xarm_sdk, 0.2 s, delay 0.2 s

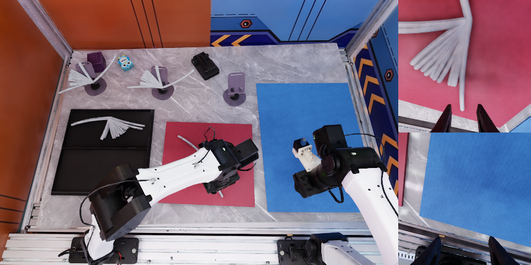R 181 -287 105, 2 2 -100, 33 -94 -2, 58. L 198 -35 48, -1 -2 -100, 42 -91 1, 31. Camera 18 4 863, 40 3 -92, 1 -100 -2
right.set_servo_cartesian([181.3, -286.5, 105.4, -179.1, -1.6, 19.2])
right.set_gripper_position(524)
left.set_servo_cartesian([197.9, -34.5, 48.1, 179.4, 0.8, 24.6])
left.set_gripper_position(285)

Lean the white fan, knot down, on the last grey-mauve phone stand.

right.set_servo_cartesian([177.9, -292.7, 110.6, -179.6, -0.2, 20.4])
right.set_gripper_position(528)
left.set_servo_cartesian([195.6, -32.8, 52.0, 179.9, 0.4, 24.8])
left.set_gripper_position(289)
